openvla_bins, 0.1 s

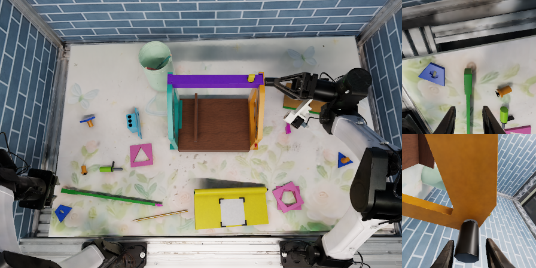R 216 -145 715, -98 -20 8, -10 9 -99, 37. L -443 168 768, 1 25 97, 14 -96 24, 33. Camera 868, -2 -26 -97

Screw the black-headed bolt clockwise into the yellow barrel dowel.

128 128 128 128 128 128 78 128 128 128 128 128 128 88
